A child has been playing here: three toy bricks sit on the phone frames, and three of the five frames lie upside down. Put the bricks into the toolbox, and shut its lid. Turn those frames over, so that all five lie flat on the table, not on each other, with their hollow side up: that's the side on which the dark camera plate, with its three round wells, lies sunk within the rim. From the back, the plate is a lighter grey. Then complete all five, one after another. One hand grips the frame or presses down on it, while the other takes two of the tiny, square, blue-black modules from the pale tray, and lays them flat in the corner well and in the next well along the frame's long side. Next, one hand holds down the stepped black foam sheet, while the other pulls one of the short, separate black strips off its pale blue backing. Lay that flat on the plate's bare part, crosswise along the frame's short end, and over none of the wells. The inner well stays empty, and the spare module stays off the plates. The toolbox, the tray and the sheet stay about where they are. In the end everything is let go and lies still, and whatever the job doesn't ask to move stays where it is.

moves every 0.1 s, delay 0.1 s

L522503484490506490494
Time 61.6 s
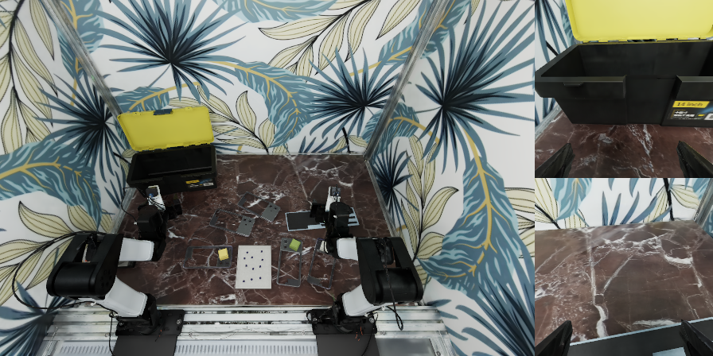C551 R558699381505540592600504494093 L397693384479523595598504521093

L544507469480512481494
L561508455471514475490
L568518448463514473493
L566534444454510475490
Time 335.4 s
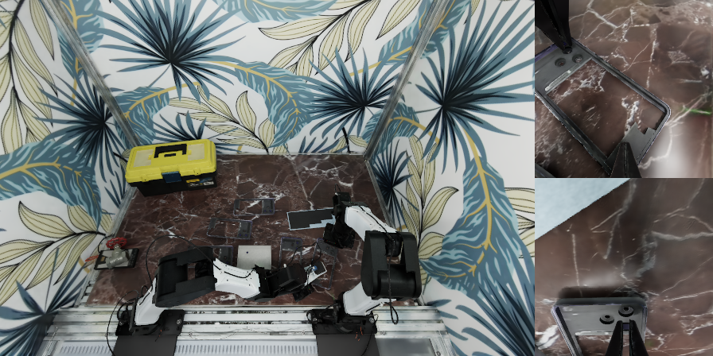C551 R561716340499600498593500463006 L539719312575560526532500405000

R500496503502498500500 L497505499
R500496503502498500500 L497505500
R500496503502498500500 L497505500
R500496503502498500500 L497505499
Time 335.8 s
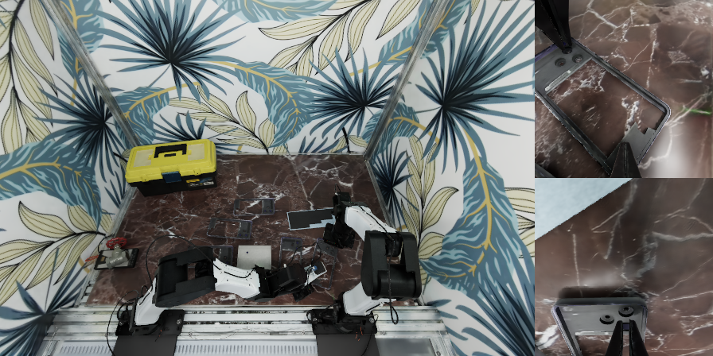C551 R561716340499600498593500464006 L539719312575560526532500405000

R500496503 L497505499
R500496503 L497505499
R500496503 L497505500
R500496503 L497505499
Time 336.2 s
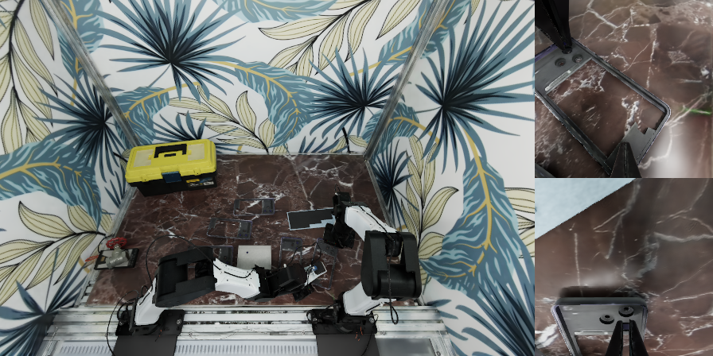C551 R561716340499600498594501465006 L539719312575560526532500405000

R500497503 L497505499
R500498502 L497505499
L497505500
L497505500
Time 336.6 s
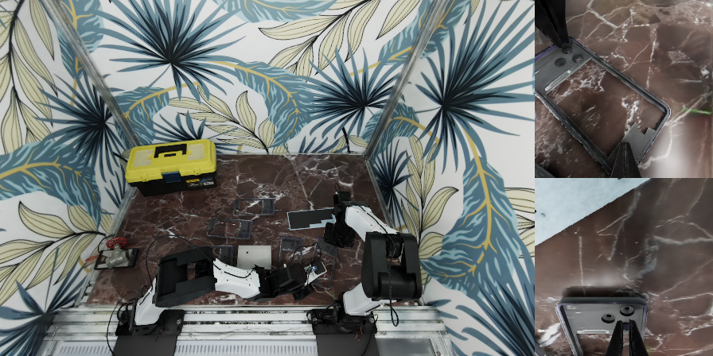C551 R561715341499600500594501466006 L539719312575560526532500405000

L497505499
R501502500 L497505499
R501505499500502500500 L497505499
R501507499 L497505500
R501508498 L497505499
R501509496 L497505499
R501510494 L497505499
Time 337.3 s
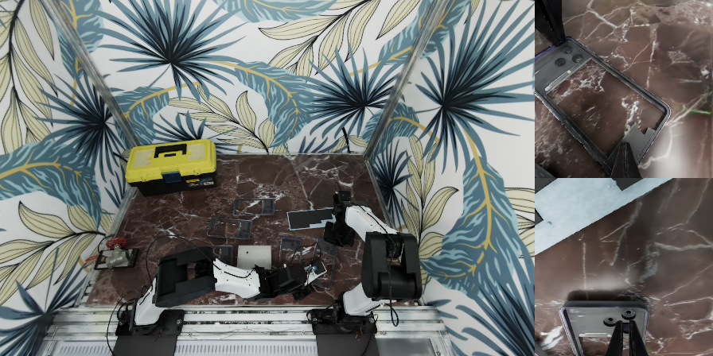C551 R561715343499600502594502466006 L539719312575560526532500405000

R501510493 L497505500
R501509493497501501500 L497505500
R501509493497502501500 L497505499
R501509492497502501500 L497505499
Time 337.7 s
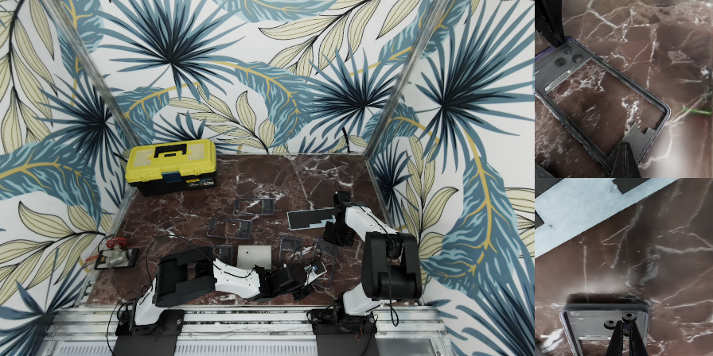C551 R561716343499600503594502466006 L539719312575560526532500405000

R500509492497501500500 L497505499
R500507493497501500500 L497505500
R500505496 L497505500
R500503499 L497505499
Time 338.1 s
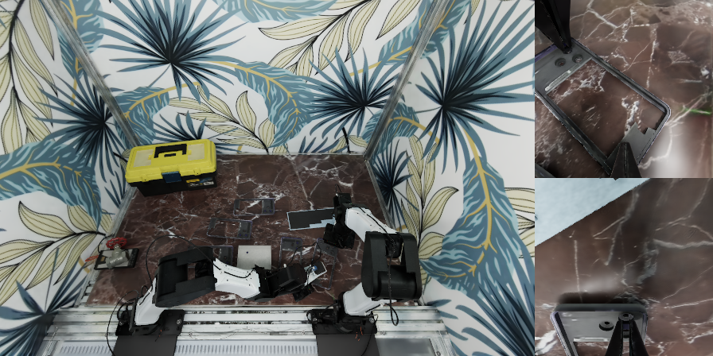C551 R561717341499600501594501465006 L539719312575560526532500405000

R500502499 L497505499
L497505499
L497505500
L497505500
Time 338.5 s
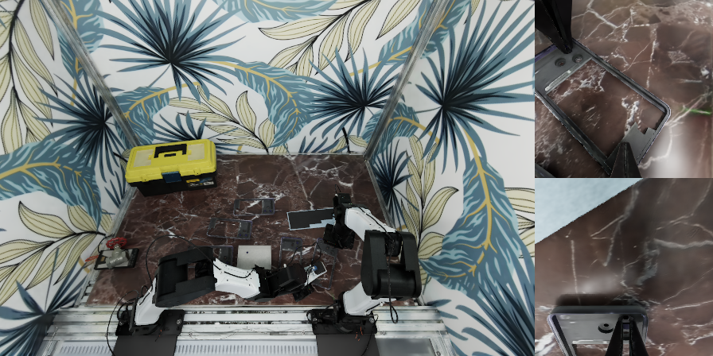C551 R561718341499600501594501465006 L539719312575560526532500405000

R500500500500500500508 L497505499
R500500500500500500508 L497505499
R500500500500500500505 L497505499
L497505500
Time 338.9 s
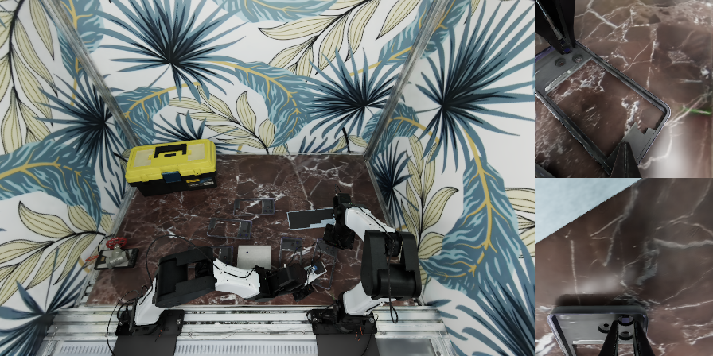C551 R561718341499600501593501464013 L539719312575560526532500405000

L497505499
L497505499
R500490503505500500500 L497505499
R500480507510500500500 L497505500
R500470510515500500500 L497505500
R500464514518500499500 L497505499
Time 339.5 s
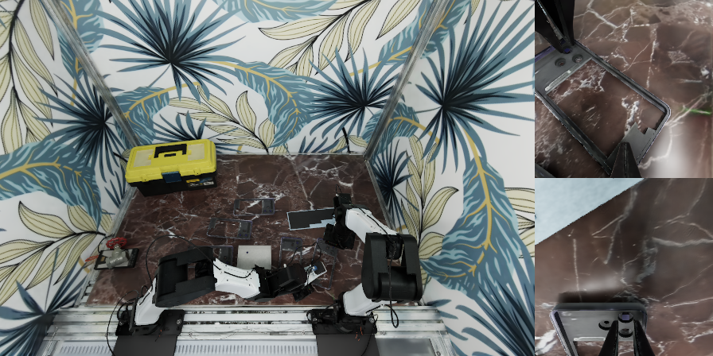C551 R561716342499600504593502464013 L539719312575560526532500405000

R483470510514494500500 L497505499
R466477505510488500500 L497505499
R440486499505480500500 L497505500
R425490495502475500500 L497505500
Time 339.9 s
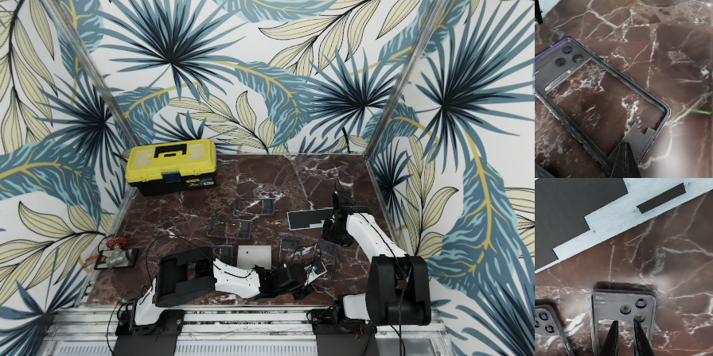C551 R555708345498598518596507472013 L539719312575560526532500405000

R419491494500473500500 L497505499
R419491497500474499500 L497505499
R419491499501475499506 L497505499
R419492498501475499506 L497505500
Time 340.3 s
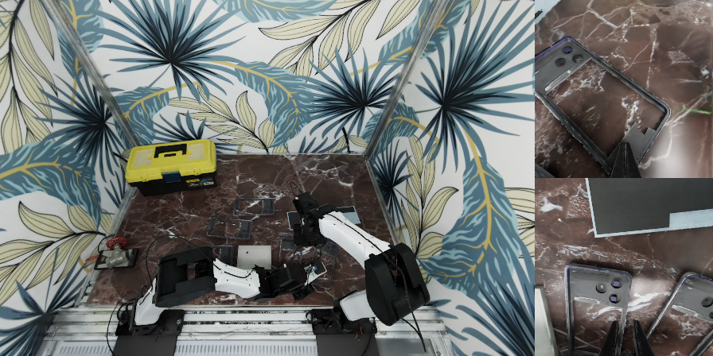C551 R528707342492599514600508505014 L539719312575560526532500405000

R419492497501474499505 L497505499
R418492497501474499500 L497505499
R417493496501473499500 L497505499
R417493494501471498500 L497505500
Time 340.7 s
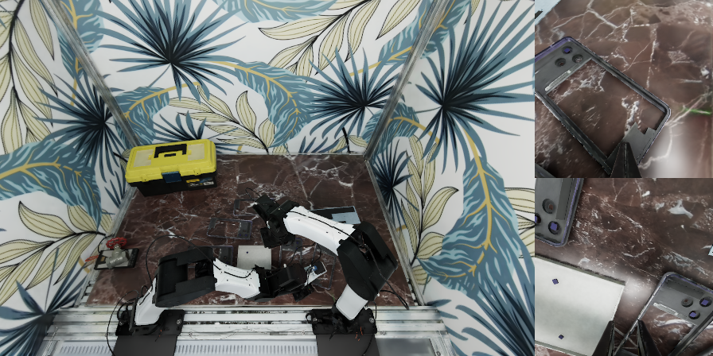C551 R504706341489599511595508530020 L539719312575560526532500405000

R435501493499475497500 L497505500
R453509492498479495500 L497505499
R481521492495487492500 L497505499
R496528492494492490500 L497505499
